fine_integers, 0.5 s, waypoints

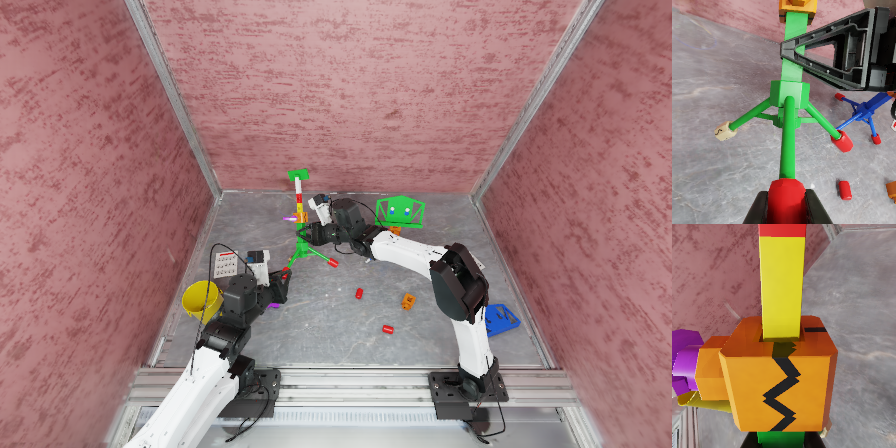R 388 165 193, 28 88 -39, 64 -47 -61, 20. L 252 203 178, 83 -41 -38, -22 -87 45, 22. Camera -120 75 863, 63 -2 -78, 0 -100 3
38794,16547,19335,-19701,-5513,-7502,2002,25161,20349,17812,22498,536,13448,2167

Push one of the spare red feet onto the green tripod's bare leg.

38434,16699,19293,-19790,-5445,-7258,84,25346,20372,18353,22330,557,13574,4848
